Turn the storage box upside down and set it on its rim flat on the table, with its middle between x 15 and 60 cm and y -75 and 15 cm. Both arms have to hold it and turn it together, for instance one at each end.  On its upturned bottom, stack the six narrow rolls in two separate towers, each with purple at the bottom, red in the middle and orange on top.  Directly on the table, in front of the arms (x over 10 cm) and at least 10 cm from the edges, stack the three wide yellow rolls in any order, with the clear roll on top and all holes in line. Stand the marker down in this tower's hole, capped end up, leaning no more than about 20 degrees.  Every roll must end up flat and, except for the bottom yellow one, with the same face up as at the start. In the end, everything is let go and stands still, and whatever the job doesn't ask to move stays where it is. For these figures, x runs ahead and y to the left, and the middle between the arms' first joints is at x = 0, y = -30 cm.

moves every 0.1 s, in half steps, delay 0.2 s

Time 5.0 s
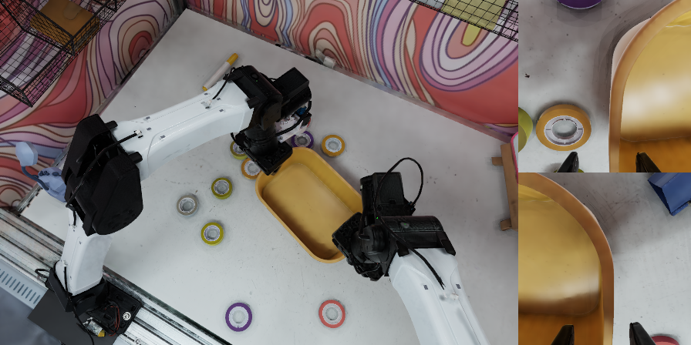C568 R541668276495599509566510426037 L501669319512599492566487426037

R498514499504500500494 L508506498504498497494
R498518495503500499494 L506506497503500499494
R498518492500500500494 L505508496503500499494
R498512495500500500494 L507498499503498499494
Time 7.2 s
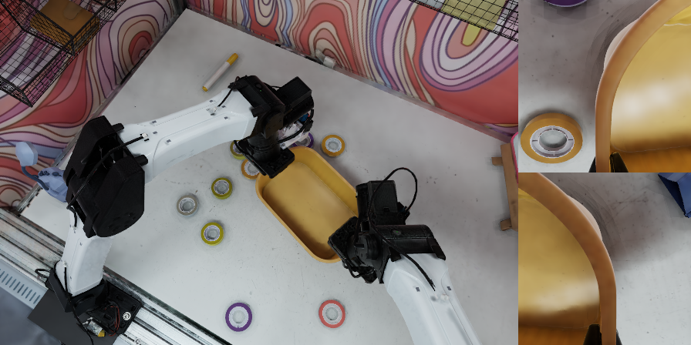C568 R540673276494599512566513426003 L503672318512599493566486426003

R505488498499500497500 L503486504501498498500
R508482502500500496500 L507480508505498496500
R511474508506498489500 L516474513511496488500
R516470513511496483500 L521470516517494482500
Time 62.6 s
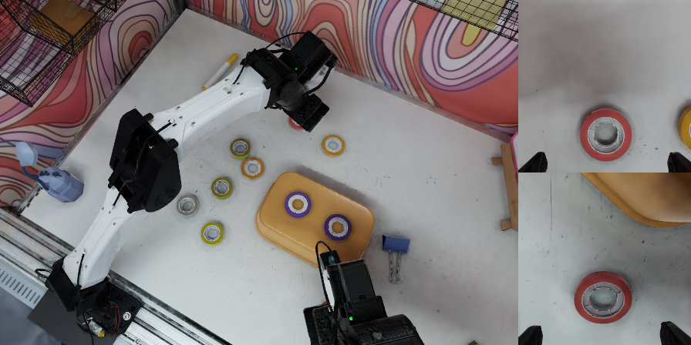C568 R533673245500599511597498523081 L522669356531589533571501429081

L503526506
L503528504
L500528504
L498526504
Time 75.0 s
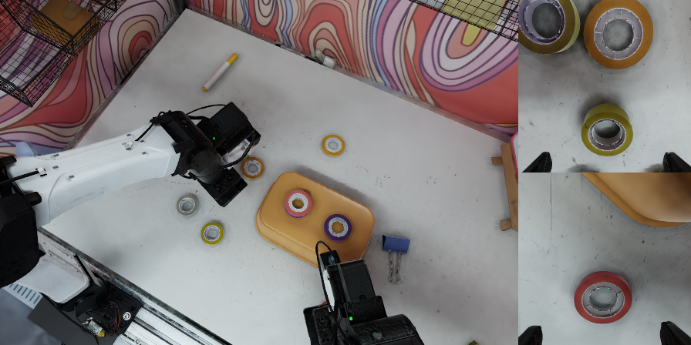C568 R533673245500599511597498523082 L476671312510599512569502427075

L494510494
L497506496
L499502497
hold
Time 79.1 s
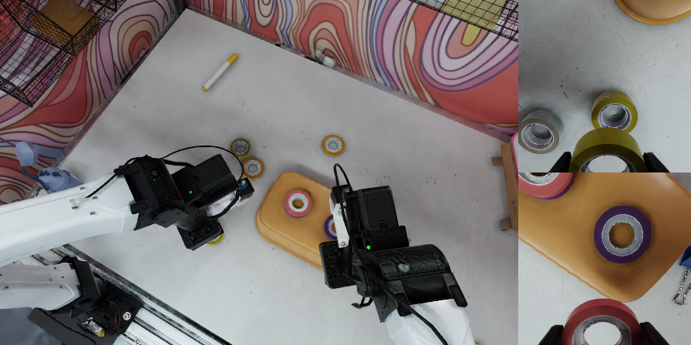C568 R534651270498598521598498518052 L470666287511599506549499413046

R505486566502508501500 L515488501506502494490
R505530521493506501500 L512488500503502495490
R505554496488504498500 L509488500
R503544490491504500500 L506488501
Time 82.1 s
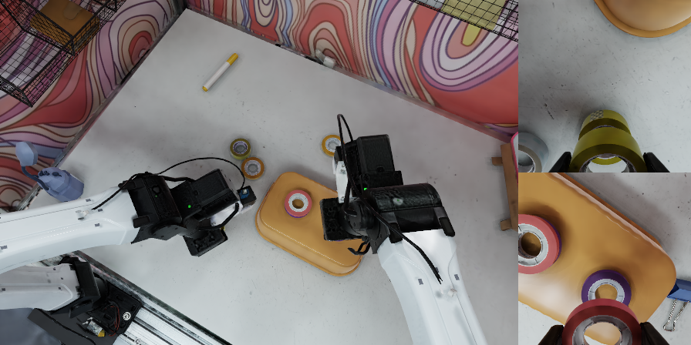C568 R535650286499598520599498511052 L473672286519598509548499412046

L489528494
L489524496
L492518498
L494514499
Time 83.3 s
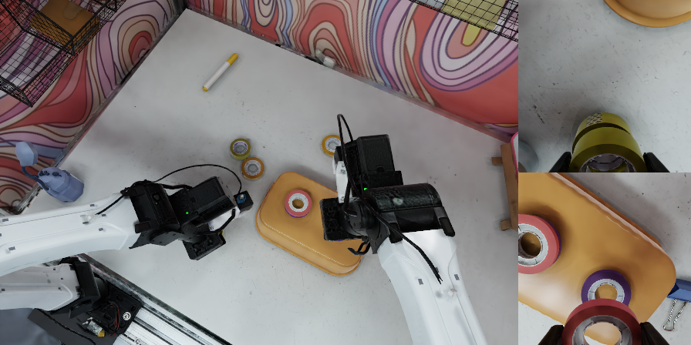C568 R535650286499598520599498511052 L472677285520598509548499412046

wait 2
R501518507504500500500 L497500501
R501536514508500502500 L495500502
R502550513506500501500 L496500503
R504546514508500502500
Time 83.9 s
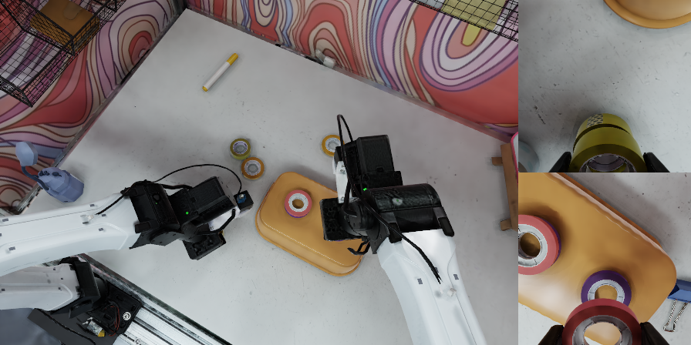C568 R535652286499598520599498511052 L472677285520598510548499412046

R501534514509498500500 L499502502
R499530511508498502500 L499506502
R497518510506498501500 L500506500500502500515
R497512510506498501500 L498508499499502502515
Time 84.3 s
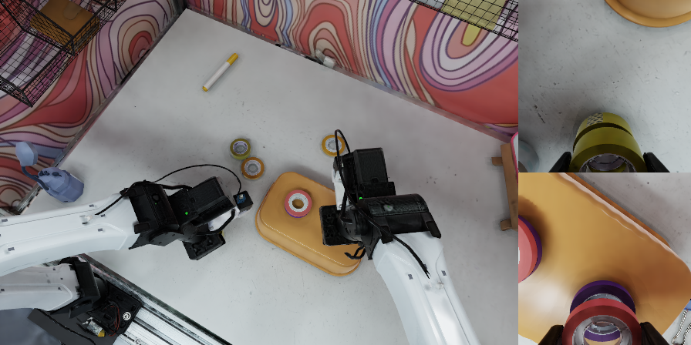C568 R536660286500598520599498510052 L472677285520598510548499412046

R497506510506498501500 L494506499498502504511
R497508505 L490506497
R498506504 L487496495496502507500
R498504504 L483486493496502507500
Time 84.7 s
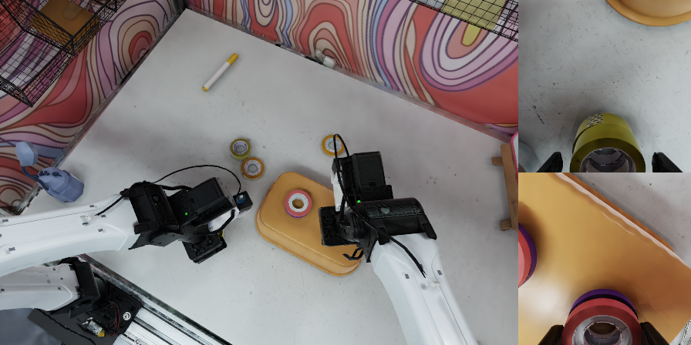C568 R536662286499598521599498510052 L471677285520598510548499412060

R497502505504498502515 L488462493496504507500
R497502505504498502515 L495440497498504504500
R498502499502498501511 L500426509503502499500
R498504495500498500500 L495426518504500497500
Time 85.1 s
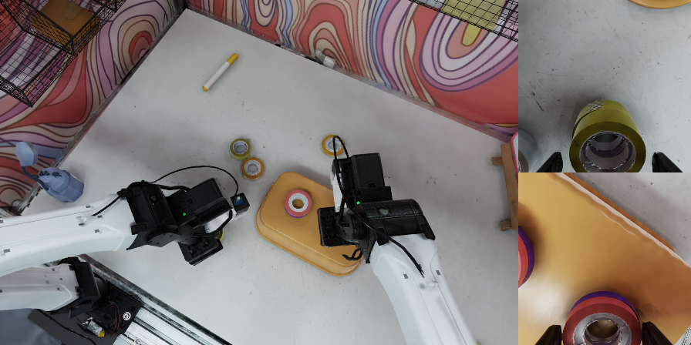C568 R536663286499598521599498510060 L470675284517598508548499412060

R499494490497498501500 L470440527504490497500
R499480490496498500500 L452448538506482497500
R499458493 L433456548508474493500
R499436497 L426460553509472491500
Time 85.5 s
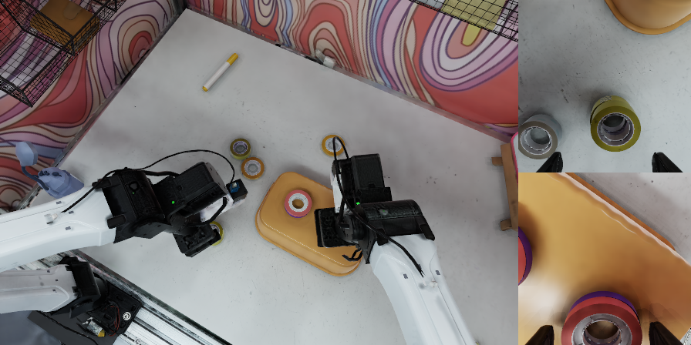C568 R536664285500598520599498510066 L469665288521597512551500414060

R489430517506496501500 L425470550508472493500
R479434525510492503500 L432480541506476497500
R455456541511482504516 L459492521502488501500
R432480554513472505516 L478500506
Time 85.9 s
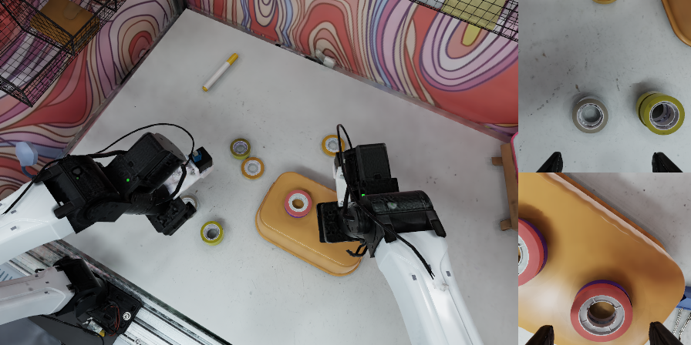C568 R536655287499598522599498510066 L458657297525594524566501425060

R406506565512464507508 L492506498
R387516573514460508500 L495506497
R383512585518458510500 L495506497
R383508589519458511500 L495506497
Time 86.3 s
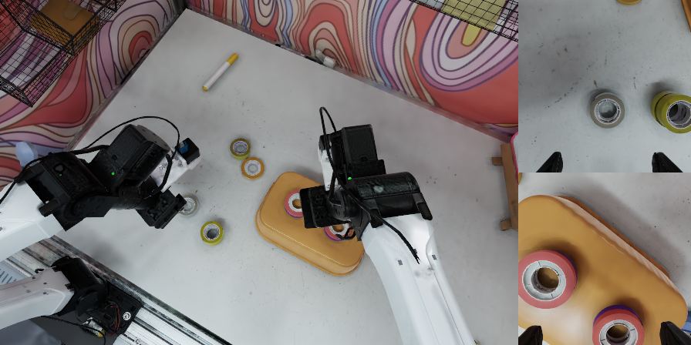C568 R529654295496597526598498521081 L455656299525593526569502428060

R384504587521458511500 L496506498
R384508583519458511500 L497504496
R382506586521458511500 L499504497
R380504594524460511500
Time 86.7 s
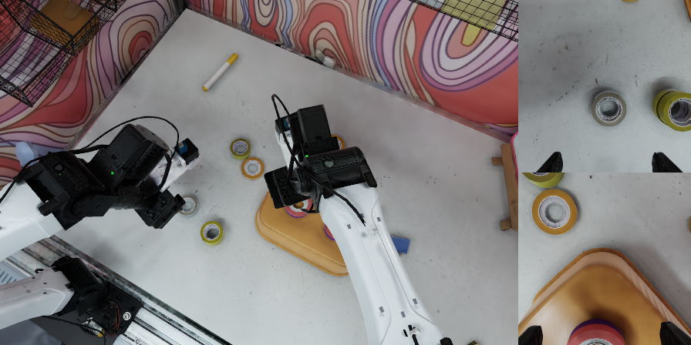C568 R513658308488595530592499538081 L455656299524594526569502427060

R393514583524466511500
R410524569522472510500
R441552525508480507500
R462566502500486504500
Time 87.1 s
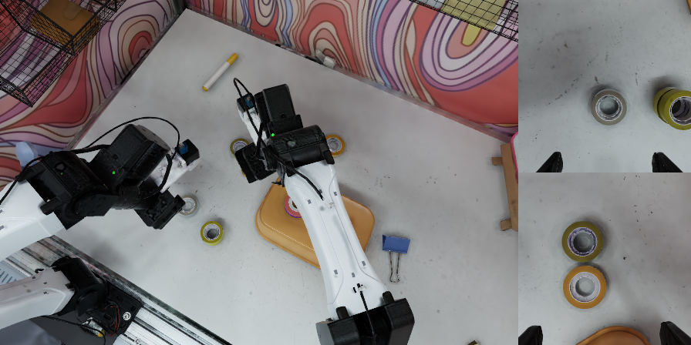C568 R499660323480590539586497551081 L454657299523594525569502427060

R474546493498490504500
R474506502506492506500
R469470515514492508500
R471470512512492507500
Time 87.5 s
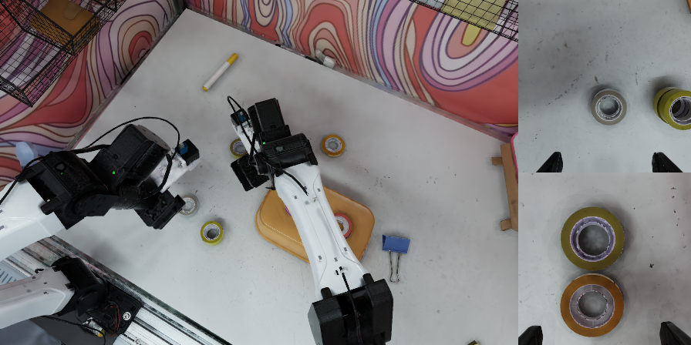C568 R496675324479592534583498556081 L454657299523594525569502427060

R472474505510492507500
R472474505510492507500
R476474503508494507500
R483474502506496506500
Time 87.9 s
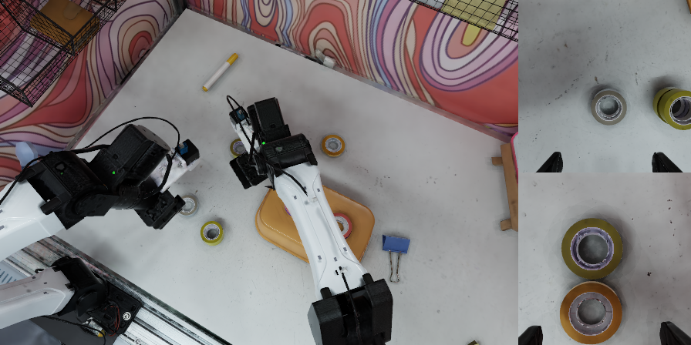C568 R495674325478591536582498557081 L454657299523594525569502427060

R492474502505498503500
R499476502
R503478504
R504486502
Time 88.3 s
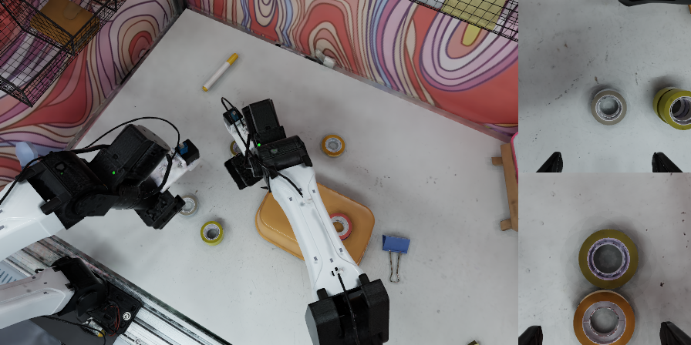C568 R492674325475590537581498559081 L454657299523594525569502427060

R504496502
R504502500
R504504500
R503504499
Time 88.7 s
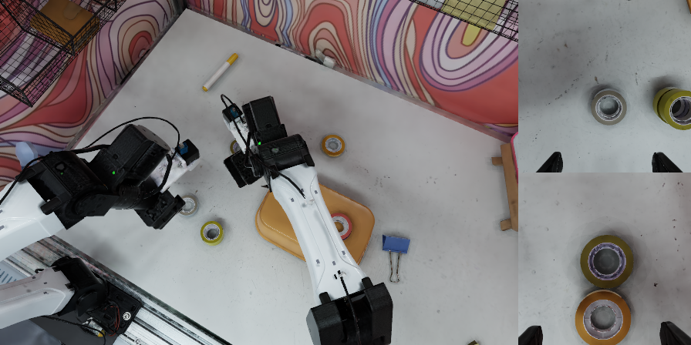C568 R492671325474589538581498559081 L454657299523594525569502427060

R503504499
R503502499
R503502499
R503504499
R503502499
R503504499
R503518499
R503532499
R502546496
R502544496500500500500
R499530502
R498512508506500501500
R495500513508500502500
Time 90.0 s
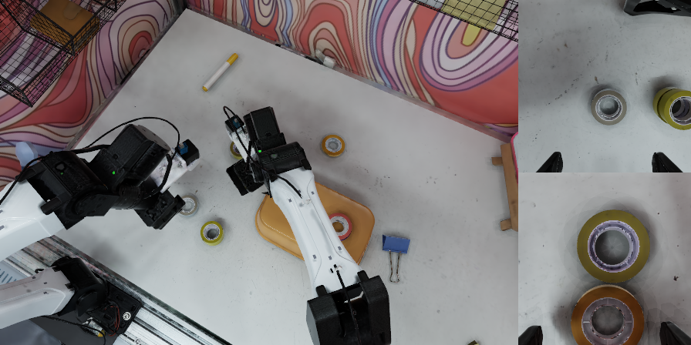C568 R493680323476591534581499559081 L454657299523594525569502427060

R496498511506500501500
R498504508
R499510506
R500514504
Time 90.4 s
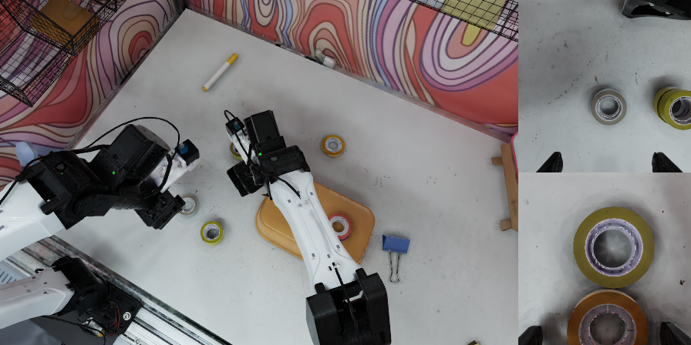C568 R493681323475590535581499559081 L454657299523594525569502427060

R499520502
R500520500
R499518502
R501520498
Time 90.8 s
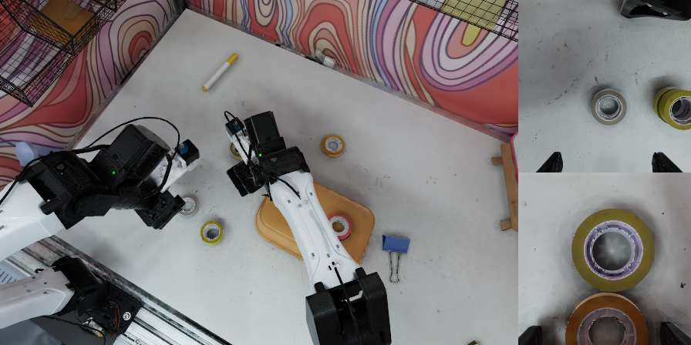C568 R493682324475590536581499559081 L454657299523594525569502427060

R502522496
R502522496
R502522496
R502524496496500498460
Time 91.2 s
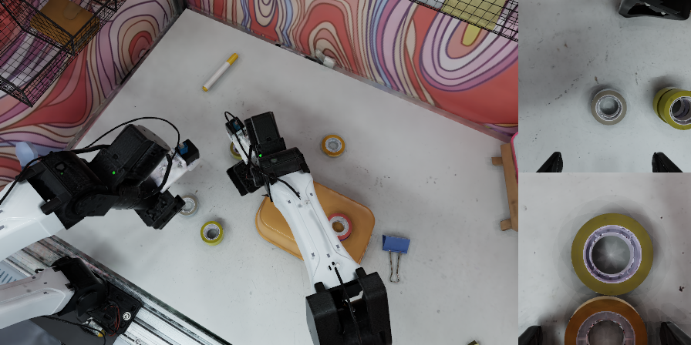C568 R492682324475589537581498559081 L454657299523594525569502427060

R502524496496500498460
R503526495496500498462
R503526495496500498472
R502522492495500497492
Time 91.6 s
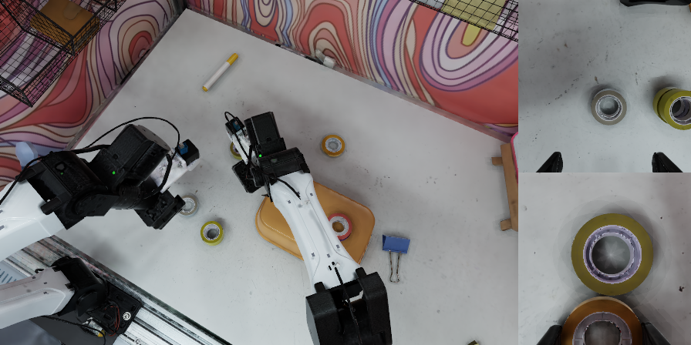C568 R492682324475589537581498559053 L454657299523594525569502427060

R504518489493500496492
R506508485490500497492
R508500481489500496490
R509480475487500495490
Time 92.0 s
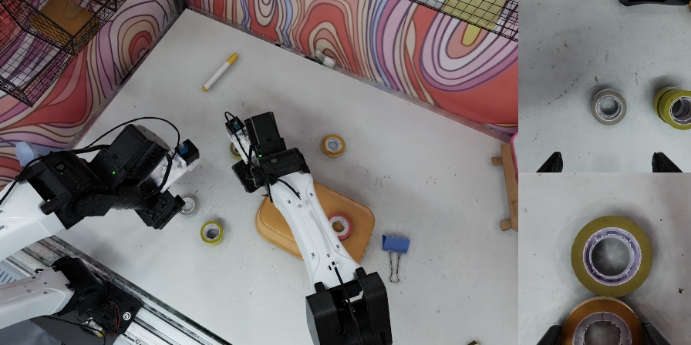C568 R492682324474589538581498559053 L454657299523594525569502427060

R508462477487500495490
R506432489495500497490
R503410499500500500490
R506398494503500499490
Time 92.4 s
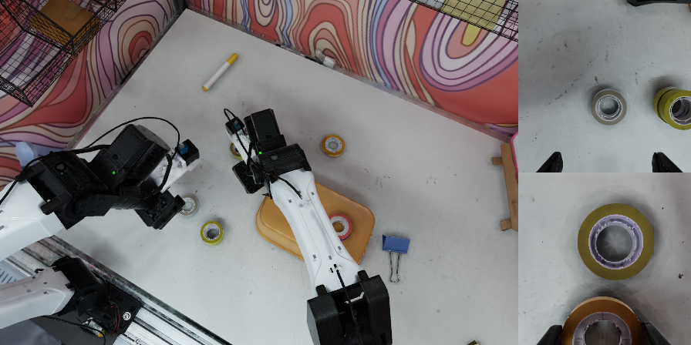C568 R493678322476591534581500559053 L454657299523594525569502427060

R509392487504500500490
R515396476504500500490
R518388471506500501490
R523362467511500504490 L501498503501496498500
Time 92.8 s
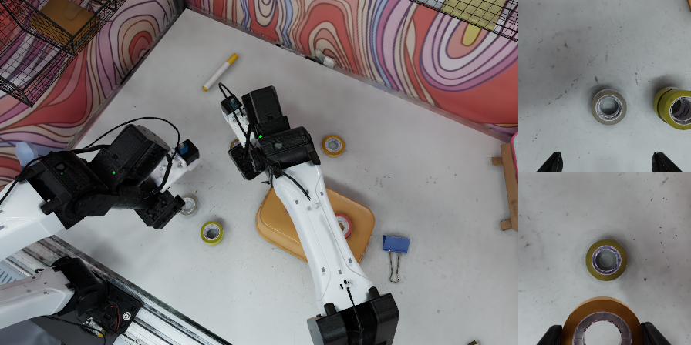C568 R492661324474588539581498559053 L454657299523594525569502427060

R527338467518500505490 L502498505502494496500
R541348454516500504490 L514500521499484497515
R553368445512500502490 L522502535496476498515
R568430425498500499490 L542506557494466503509
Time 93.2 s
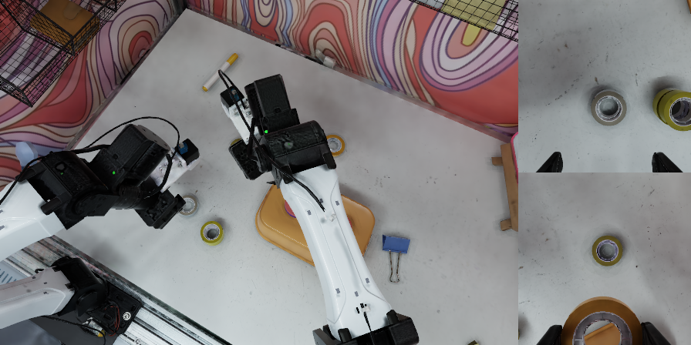C568 R494645319473586543580496559053 L455657299523594525570502428063

R575482416489500496490 L560500578494458503500
R572522423482500495490 L570498593495452504500
R565532440486500497490 L571500596494450506500
R547536464493500501490 L567500591493450508500
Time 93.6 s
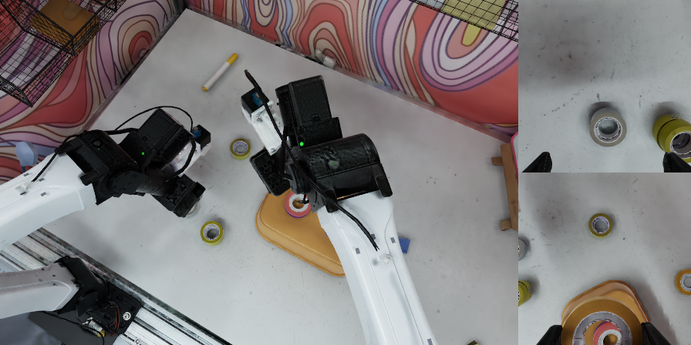C568 R506634307475588541581496558053 L461660306517596521580499439075

R536538476496500503490 L562502586493448510500
R518546483498500504490 L563504585493450510500
R508554486498498504490 L567504586493452510500
R499534493 L563518582496460507500
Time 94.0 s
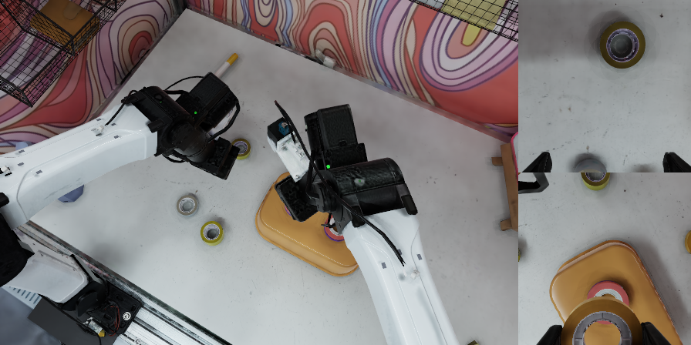C568 R514642299479592533582499557053 L473661320511597520590498457075

R498508504504498505490 L554532573498468504500
R496484511509498505490 L520556534495478509500
R497482510509498505490 L496572507493486512500
R497482505506500506490 L486554497496492511500
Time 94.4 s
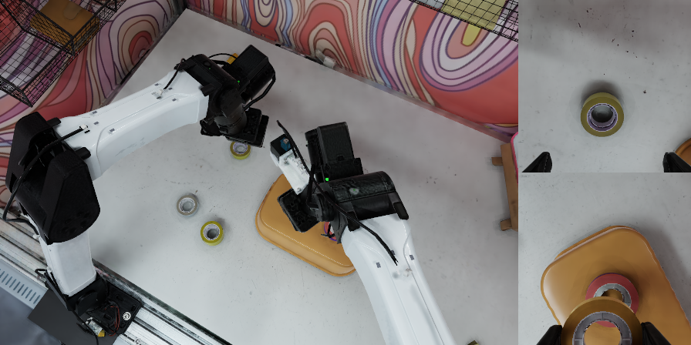C568 R516651295479593529582500558053 L487663335508598520597497476075

R498484504504500505490 L486534497497496510500
R500486500 L492516502501498507500
R500492500 L493512505501498507500
L492510502501498507500
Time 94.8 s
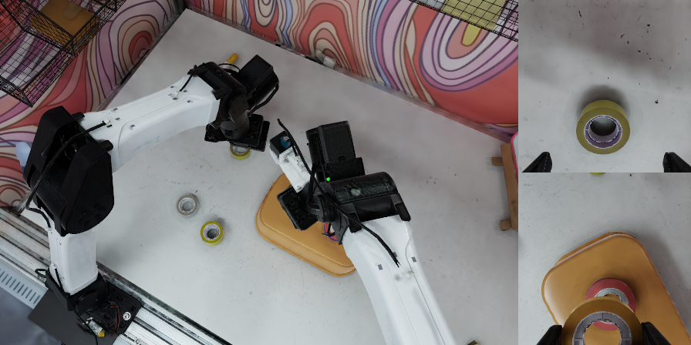C568 R515649297478592532581500558053 L487671335505598517598498481075

L492512502501498507500
L492510502501498507500
L493506501
L496502500
